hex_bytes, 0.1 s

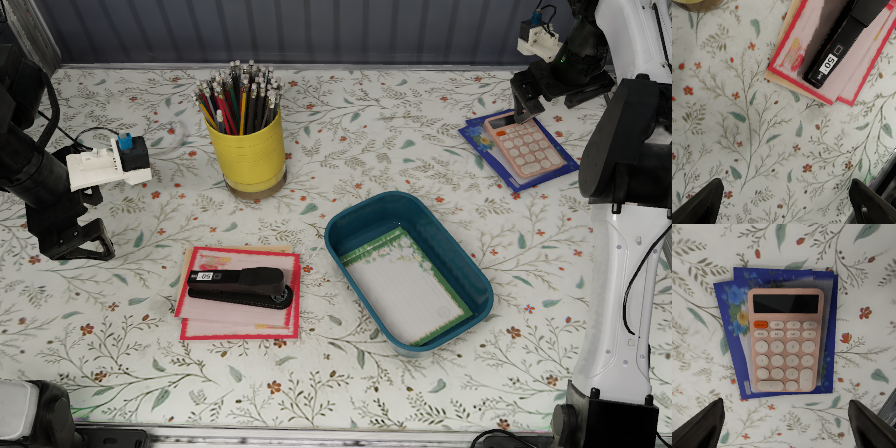R 327 592 639, -5 98 18, 94 -1 35, 88. L -311 545 386, 23 97 10, 40 0 -92, 88. Camera 704, -1 82 58, 100 2 0

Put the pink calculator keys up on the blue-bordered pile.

8028057F7800800800000800800800800800800002
